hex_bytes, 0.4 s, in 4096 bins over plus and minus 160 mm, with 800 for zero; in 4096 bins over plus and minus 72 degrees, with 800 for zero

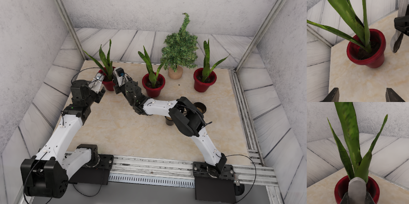R -190 643 585, -58 -5 81, 82 0 58, 18. L -282 654 523, 3 42 91, 86 46 -24, 55. Camera 881, 1 84 55, 100 -1 0

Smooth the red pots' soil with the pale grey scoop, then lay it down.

7687F19948017C37EBF4C8008008008008008006E6
